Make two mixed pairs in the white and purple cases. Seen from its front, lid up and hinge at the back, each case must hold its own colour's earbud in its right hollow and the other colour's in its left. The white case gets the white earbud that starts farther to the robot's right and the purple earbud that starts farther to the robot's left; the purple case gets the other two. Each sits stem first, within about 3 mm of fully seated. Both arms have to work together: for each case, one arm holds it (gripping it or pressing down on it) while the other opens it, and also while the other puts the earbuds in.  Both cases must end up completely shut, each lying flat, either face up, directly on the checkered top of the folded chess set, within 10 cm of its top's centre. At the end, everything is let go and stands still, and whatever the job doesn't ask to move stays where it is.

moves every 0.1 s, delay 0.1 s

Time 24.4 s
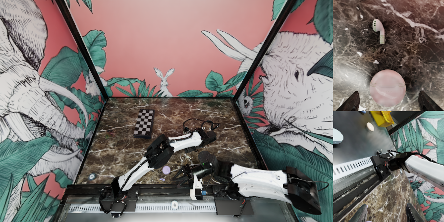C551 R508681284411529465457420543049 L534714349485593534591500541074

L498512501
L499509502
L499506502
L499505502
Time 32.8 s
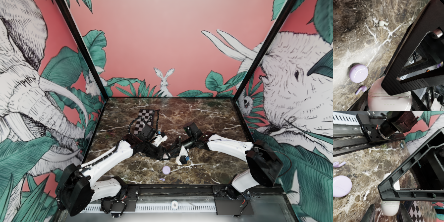C551 R500683321416545471446429545029 L497682316570571490565432466049

R498498502
R498497502500500500488
R498498502500500500488
R499499501500500500493
hold
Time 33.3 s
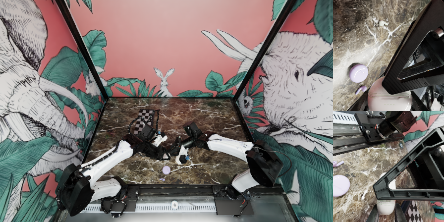C551 R499682321416545472446428544019 L497682316570571490565432466049

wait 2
R500502499494505503500 L500501500506494496490
R501503500488511506500 L500501499511488493490
R502503499484516509500 L501502499516483490490
R504501500482519510500 L503499501517481489490
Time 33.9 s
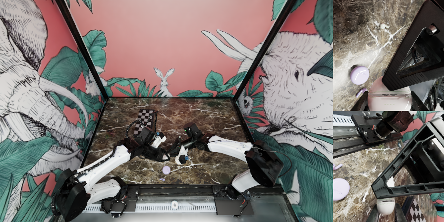C551 R499683321414543472449429549019 L496683316571570496565432465049

R504500505481522510500 L504498507518478488490
R503500507481523510500 L504498509517477488490
R502499508481524510500 L503498511518476487490
R502496510482525510500 L503496513518475486490
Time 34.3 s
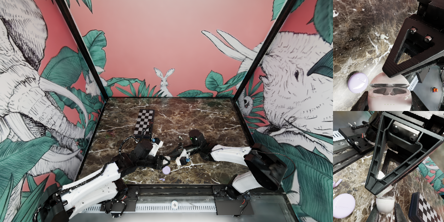C551 R500685317407531479463437569019 L497685313576562519564433462049

R501492512488520509500 L503493515514479488490
R500490514494515507500 L502491516509485491490
R499489514499510506500 L501489515505490493490
R500493510501507504500 L502491510503494494490
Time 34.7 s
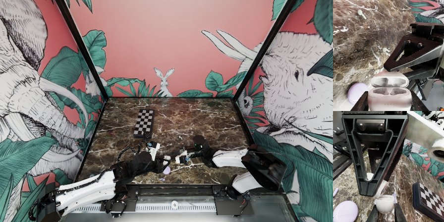C551 R500686319403524492481449583019 L497685314575552541566434463049

R501495506502504504500 L503494505502496495490
R501496504503503503500 L503494504501498495490
R501497503503502503500 L504495502501499495490
R501497502502501502500 L503496501501500496490
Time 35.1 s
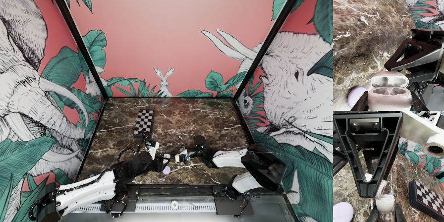C551 R500685320403522496485449584019 L497684316574550544566434464049

R501497501 L503497500
R500498500 L502497500
L502498499
L501499499
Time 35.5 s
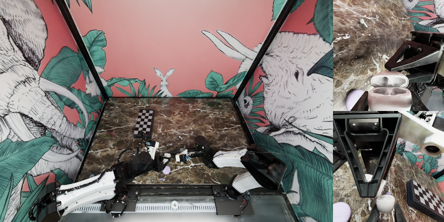C551 R500684321402521498487447584018 L497683317575548546565432465049

L501499498
L501499498
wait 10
R500500499500499500516
R500500499500499500516
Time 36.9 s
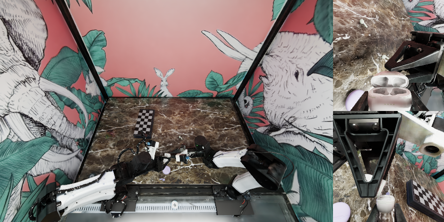C551 R500684321402521498487447584018 L497683317575548546565432465049

R500500499500499500510
L496503505500497502490
L495504506500496503490
R500501502 L495504505500496503490
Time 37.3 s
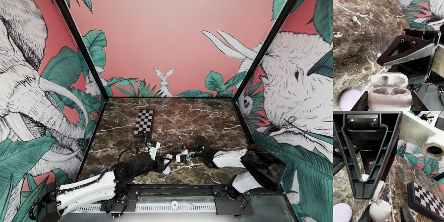C551 R500684320402520496486447584034 L499682315578546542561430463049

R512507508 L493504503500497503490
R525512513 L491505502499498503490
R536515513500501496500 L489506500499498503490
R540513509501500493500 L488508498498499503490
